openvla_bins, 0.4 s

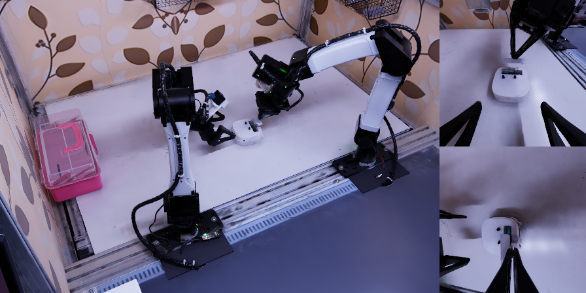R 135 -98 1354, -33 49 81, 92 -2 40, 1. L 19 -63 1342, 86 10 51, 34 63 -70, 92. Camera 950, 0 -72 -69

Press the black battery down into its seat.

128 128 128 128 128 127 0 128 128 128 128 128 128 255
